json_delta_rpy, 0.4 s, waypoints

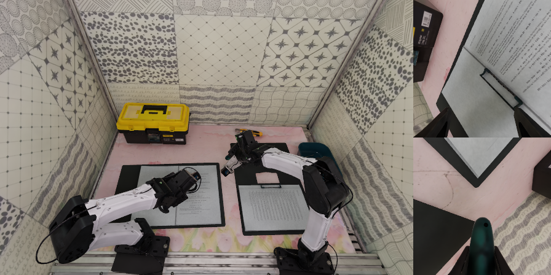R 397 -28 113, 55 32 -77, 38 73 57, 26. L 215 218 100, 64 12 -76, -59 -56 -58, 75. Camera -208 67 902, 66 4 -75, 8 -100 3

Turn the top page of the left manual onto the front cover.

{"right": {"position": {"x": 13.2, "y": -2.2, "z": 19.1}, "rotation": {"roll": 0.9, "pitch": -2.1, "yaw": -0.7}, "grip": 0.00}, "left": {"position": {"x": -20.2, "y": -46.0, "z": 14.8}, "rotation": {"roll": 3.6, "pitch": -4.8, "yaw": -2.6}, "grip": 0.82}}
